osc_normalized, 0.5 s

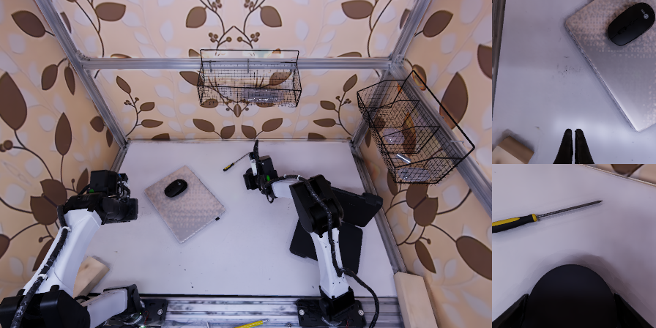R 520 -76 19, 69 31 -66, 41 -91 0, 77. L 266 342 158, 41 7 -91, 12 -99 -2, 0. Camera -127 -54 893, 63 1 -77, 0 -100 -1

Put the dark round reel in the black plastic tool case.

[-0.232, -0.083, 0.319, -0.008, 0.002, -0.126, -0.54, 0.000, 0.000, 0.000, 0.000, 0.000, 0.000, 1.00]
